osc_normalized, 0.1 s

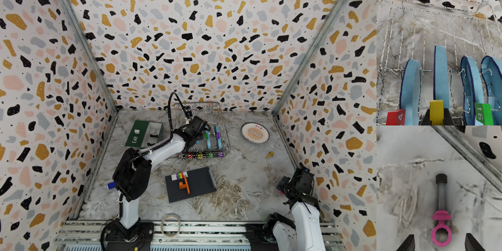R 182 -428 78, 47 -40 -79, -66 -75 -1, 50. L 436 30 168, 73 -11 -68, 6 -97 23, 11. Camera -110 67 870, 64 -1 -77, 1 -100 2

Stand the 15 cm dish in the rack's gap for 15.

[0.000, 0.000, 0.000, 0.000, 0.000, 0.000, -0.05, -0.002, -0.004, -0.008, 0.000, 0.000, 0.000, 1.00]
